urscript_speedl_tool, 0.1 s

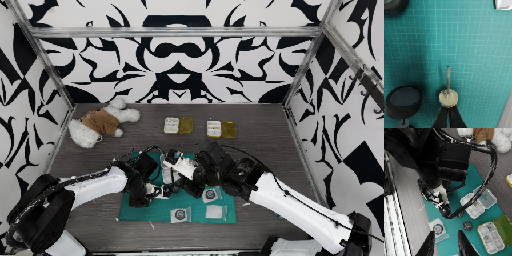R -27 648 309, -65 71 26, 37 0 93, 26. L -169 869 329, 9 99 5, 1 5 -100, 1. Camera 892, 1 79 62, 100 -2 0

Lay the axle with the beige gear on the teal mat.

speedl(in_tool([0.000, 0.000, 0.000, 0.00, 0.00, 0.00]), a=5) # right
rq_move(182) # right
speedl(in_tool([0.001, 0.000, -0.003, 0.02, 0.02, -0.01]), a=5) # left
rq_move(255) # left
